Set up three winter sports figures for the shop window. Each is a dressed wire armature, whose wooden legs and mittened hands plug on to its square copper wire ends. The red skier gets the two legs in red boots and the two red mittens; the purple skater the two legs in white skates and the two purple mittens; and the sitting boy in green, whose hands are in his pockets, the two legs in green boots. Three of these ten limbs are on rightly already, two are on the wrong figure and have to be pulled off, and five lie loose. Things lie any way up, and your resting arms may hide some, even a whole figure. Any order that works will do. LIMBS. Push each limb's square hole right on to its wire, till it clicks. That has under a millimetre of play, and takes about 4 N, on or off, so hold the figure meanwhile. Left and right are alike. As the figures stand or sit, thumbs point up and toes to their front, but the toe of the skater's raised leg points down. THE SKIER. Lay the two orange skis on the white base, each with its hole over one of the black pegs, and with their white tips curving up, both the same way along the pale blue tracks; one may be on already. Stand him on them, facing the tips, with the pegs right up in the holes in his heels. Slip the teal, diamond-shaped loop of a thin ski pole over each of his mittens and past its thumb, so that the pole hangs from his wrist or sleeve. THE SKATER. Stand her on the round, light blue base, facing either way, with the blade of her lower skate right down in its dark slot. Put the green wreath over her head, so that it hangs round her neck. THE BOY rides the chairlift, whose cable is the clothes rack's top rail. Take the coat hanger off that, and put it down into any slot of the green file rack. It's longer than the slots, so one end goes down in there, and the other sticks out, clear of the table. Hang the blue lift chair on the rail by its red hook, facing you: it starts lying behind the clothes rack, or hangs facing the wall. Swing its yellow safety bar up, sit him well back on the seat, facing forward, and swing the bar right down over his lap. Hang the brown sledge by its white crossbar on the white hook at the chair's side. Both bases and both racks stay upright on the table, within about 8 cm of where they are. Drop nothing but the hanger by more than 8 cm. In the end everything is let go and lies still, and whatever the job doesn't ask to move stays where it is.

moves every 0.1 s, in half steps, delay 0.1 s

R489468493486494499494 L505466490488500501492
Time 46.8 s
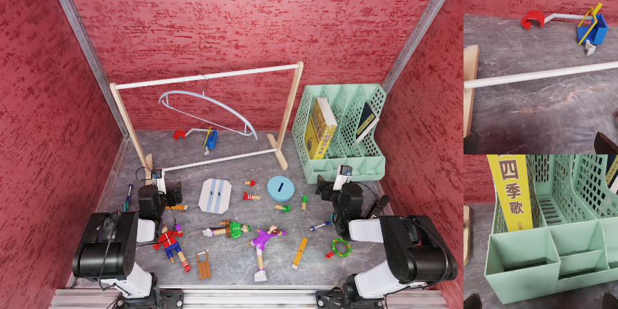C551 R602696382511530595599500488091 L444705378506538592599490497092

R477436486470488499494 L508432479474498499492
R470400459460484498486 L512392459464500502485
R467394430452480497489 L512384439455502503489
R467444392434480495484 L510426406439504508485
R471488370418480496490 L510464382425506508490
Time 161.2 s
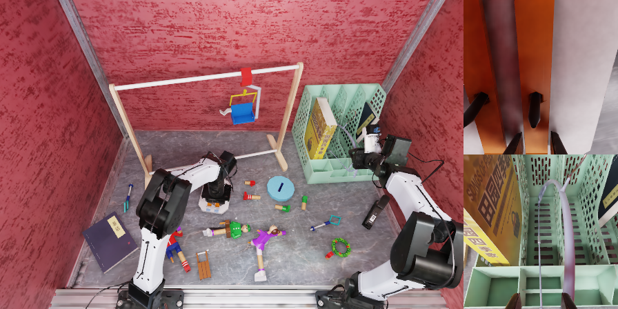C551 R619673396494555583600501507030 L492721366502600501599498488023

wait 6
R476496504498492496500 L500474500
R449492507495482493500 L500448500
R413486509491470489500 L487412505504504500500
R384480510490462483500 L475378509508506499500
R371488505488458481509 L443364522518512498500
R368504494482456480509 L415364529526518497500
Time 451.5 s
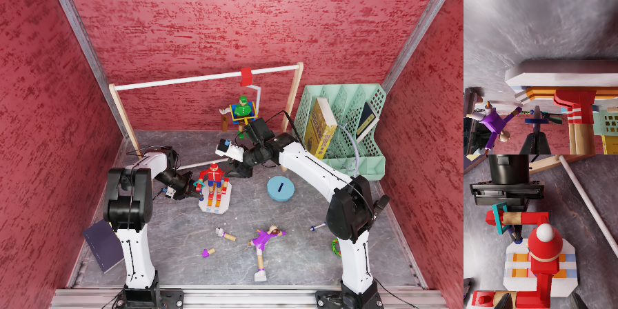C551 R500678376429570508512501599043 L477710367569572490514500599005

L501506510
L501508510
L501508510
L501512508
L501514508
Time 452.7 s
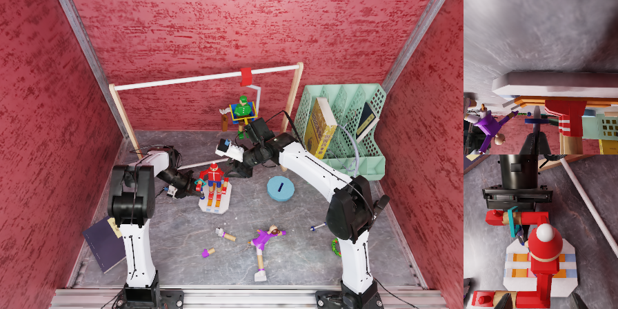C551 R500678376429570508512501599043 L478712369569572489514502599005

L500502504
hold
hold
hold
hold
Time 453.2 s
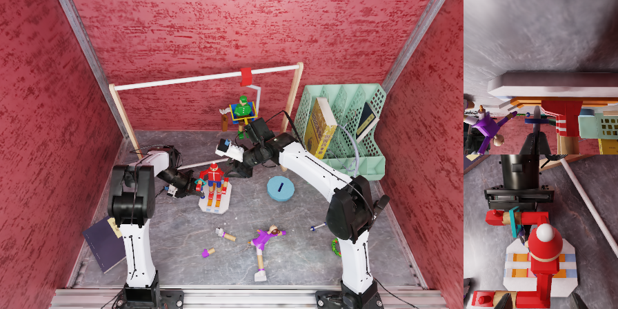C551 R500678376429570508512501599043 L478712370569572490514500599005

hold
L500500500500498500516
L500500500500498500516
L500500498500498500513
hold
L500500496
L501500494
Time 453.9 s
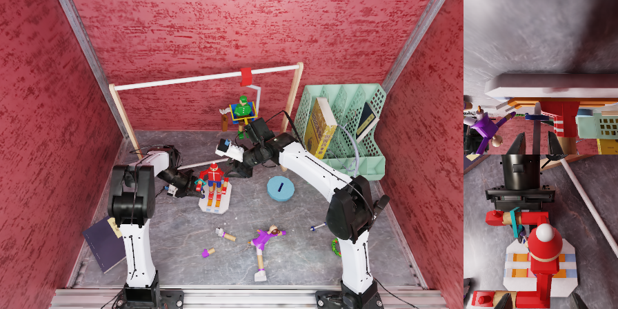C551 R500678376429570508512501599043 L478712371569572491513500599019

L500498496
hold
L500496500
L500496500
L500496500
L500496500
L500494502
L500494502
L500494502
L500494502
L500494502
L500496502
hold
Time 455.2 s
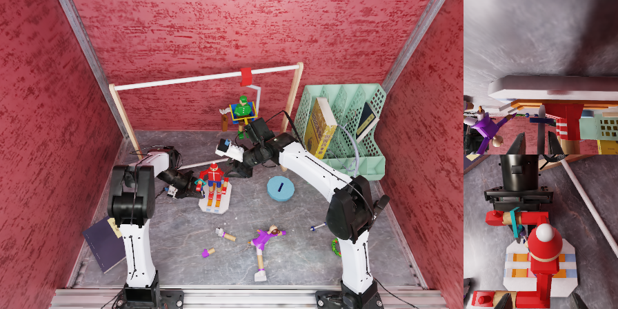C551 R500678376429570508512501599043 L478713370569572491513501599019

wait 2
R522502498492510497500 L484484502
R544506499484520494500 L469468505
R571508491477530494500 L452452497498502502500
R588504483473538491500 L435446491495500506500
R597490472473542491500 L428440452492496517506
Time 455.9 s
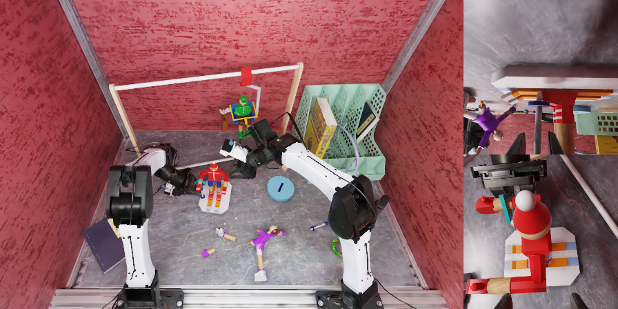C551 R505682377432573508520508598043 L474708371569571491512500599019

R598482466475544493500 L428438418491494527506
R601490460471544493500 L447412414503494526508
R601502456469546493500 L461394430514494524505
R599514454467548491500 L499392468525498511507
R598520450465548490500 L531400491530500499505
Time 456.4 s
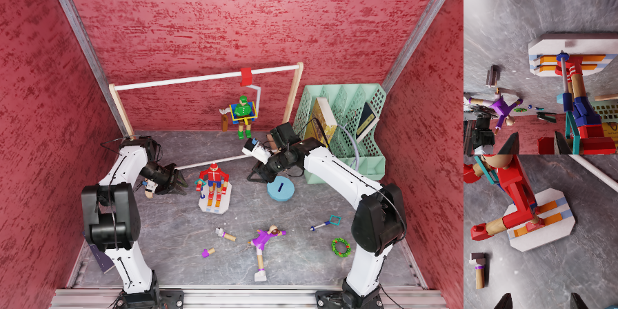C551 R524681372438577514545521587043 L465688362562578502507492599031

R594520447465550490500 L565426511525502489500
R594518449467550493500 L590438525526504481500
R590522445467550493500 L574454528520502482500
R586524445467550493500 L550466525516498486500
R582526446467550493500 L522482520509496491500
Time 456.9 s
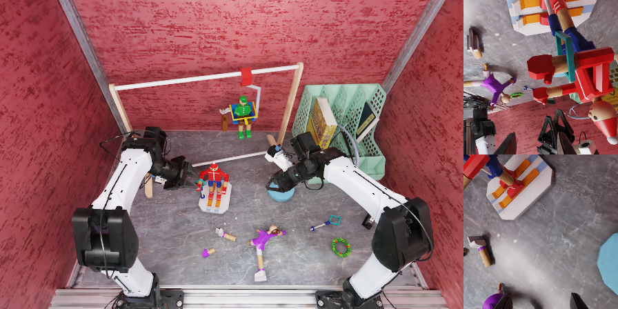C551 R541685365445582516569534564043 L478674360567573511510476597034

R580528446467550493500 L508492517507496495500
R578530446467550493500 L503500512
R576532445465550492500 L501504510
R572530445467550493496 L501506510
R568530447467550493500 L501506508
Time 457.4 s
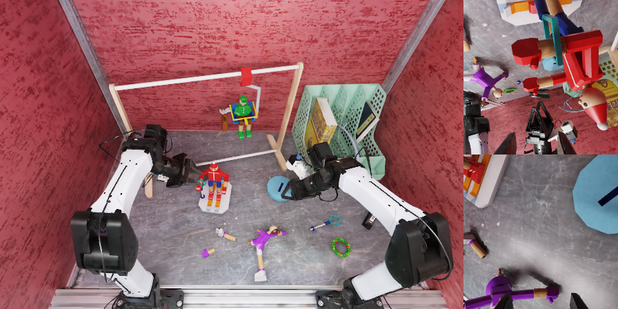C551 R556690357453587516585540534043 L479671362569571514507473596034

R566530446466550495500 L499506508
R564530448466550495500 L499504506
R561530450465550492500 L500504504
R557530450465550492500 L500504502
R555528453465550492500 L500504500
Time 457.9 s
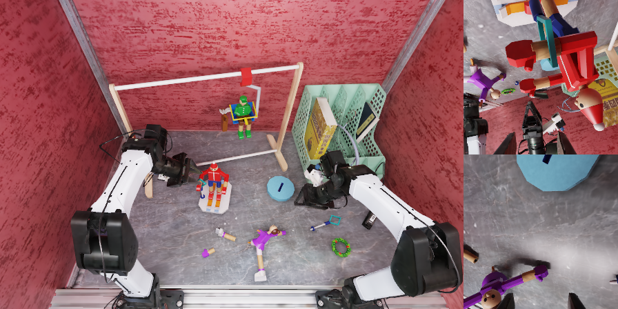C551 R567695352459590513591542499040 L479672363570570516507472596034

R555526451467552493500 L500504500
R555524455467552493500
R553522455465550492500
R550522459464550494500
R548524461462550494500
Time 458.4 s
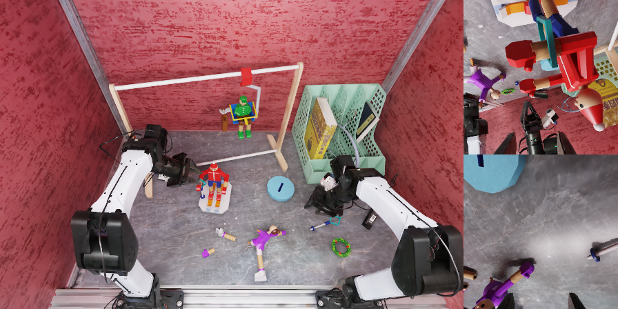C551 R576698348464593511586537465040 L479672363570570516507472596034

R546526463460550494500
R544530462458550494500
R544528466459550492495
R545524472461550492495
R544520480461550492500
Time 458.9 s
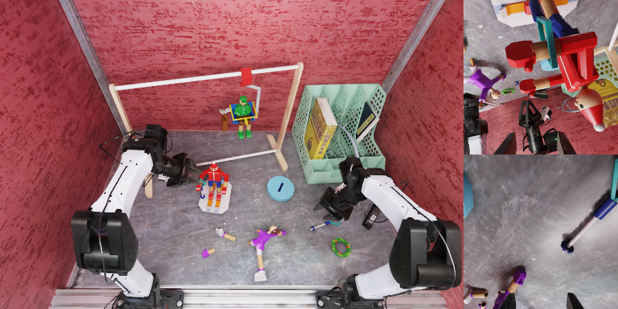C551 R584702346467594504571527435037 L479672363570570516507472596034

R546520485463550492500
R544524486461550492500
R544528486461550492500
R532542485463542492500
R520556482467536493500
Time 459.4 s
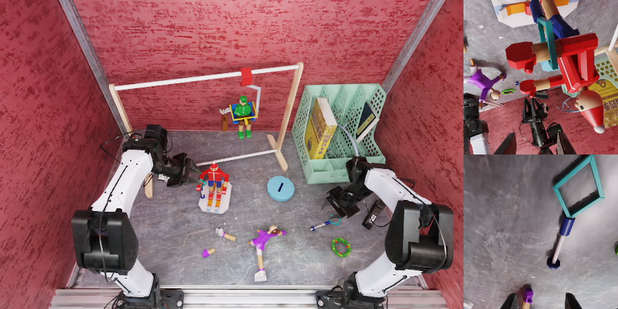C551 R593706349470595497548513413035 L479672363570570515507472596034

R510544477475522493500
R506528479484514494500
R507514475488508495500
R505510472488504497500
R505510470488504497500
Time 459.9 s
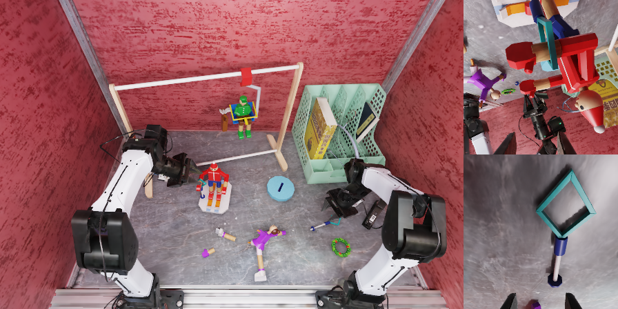C551 R594712350470595494538506408035 L479672363570570515507472596034

R505508470486502497500
R505508474488502497500
R502502480492502497500
R502502484492500499500
R499500488
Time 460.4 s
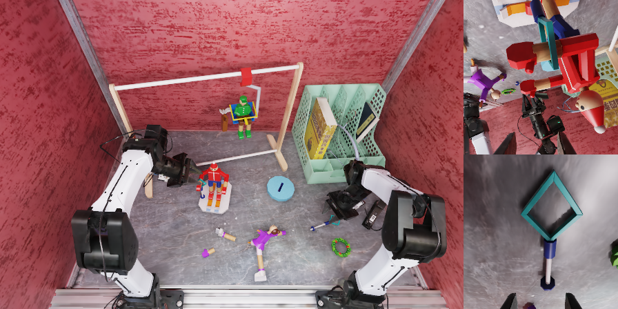C551 R594713347472595491537502407035 L479672363570570515507472596034

R499498494
hold
hold
hold
R500498504
